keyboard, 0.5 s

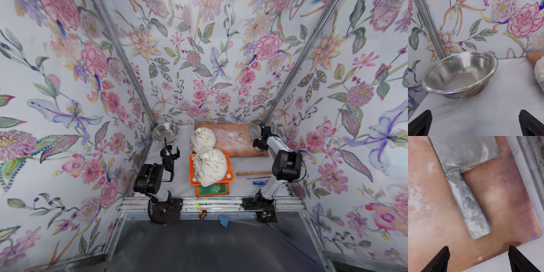R 458 804 535, 17 93 33, 92 -3 -38, 65. L -266 762 494, -17 9 98, 97 20 15, 93. Camera 893, 0 78 63, 100 0 0

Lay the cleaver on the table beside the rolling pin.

R> d11 f1 w32 i2 q15
